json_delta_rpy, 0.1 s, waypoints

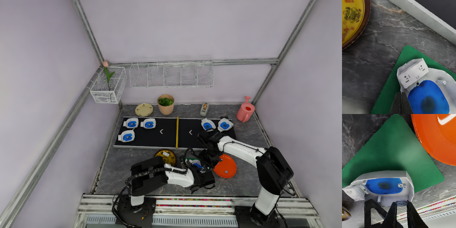R 212 -55 62, -21 18 -96, -64 -77 0, 14. L 200 30 28, 63 7 -77, 44 -86 28, 2. Camera -100 89 894, 64 8 -76, 9 -100 -3

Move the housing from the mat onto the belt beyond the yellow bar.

{"right": {"position": {"x": -5.1, "y": 35.7, "z": 4.0}, "rotation": {"roll": 1.3, "pitch": -1.0, "yaw": 5.4}, "grip": 0.11}, "left": {"position": {"x": -0.1, "y": 0.1, "z": -0.1}, "grip": 0.00}}
